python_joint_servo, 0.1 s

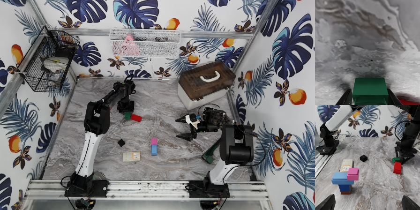R joints -3 100 57 -63 -80 -106, 269 -150 165, 0 98 -17, 100 0 0, 85. L joints -20 144 124 -72 1 -22, 448 153 14, -6 1 -100, 7 -100 -1, 45. Camera -123 -25 946, 57 -2 -82, 1 -100 2
right.servo_j([-0.045, 1.747, 1.001, -1.092, -1.390, -1.845])
right.gripper.move(0.085)
left.servo_j([-0.341, 2.514, 2.162, -1.257, 0.019, -0.388])
left.gripper.move(0.045)

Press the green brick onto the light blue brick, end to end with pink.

right.gripper.move(0.084)
left.servo_j([-0.342, 2.510, 2.175, -1.264, 0.018, -0.397])
left.gripper.move(0.024)
